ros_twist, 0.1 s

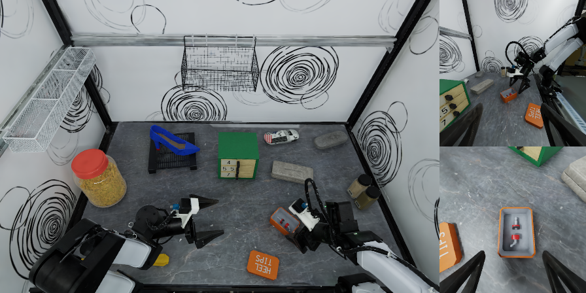R 212 -205 51, 45 47 -76, 71 -71 -2, 89. L 186 61 194, 16 -98 8, -99 -16 0, 90. Camera -117 58 861, 64 -1 -76, 0 -100 1

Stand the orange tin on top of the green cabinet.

right_twist: {linear: {x: 0.004, y: -0.001, z: 0.007}, angular: {x: 0.00, y: 0.00, z: 0.00}}
right_gripper: {position: 0.088}
left_twist: {linear: {x: 0.000, y: 0.000, z: 0.000}, angular: {x: 0.00, y: 0.00, z: 0.00}}
left_gripper: {position: 0.090}
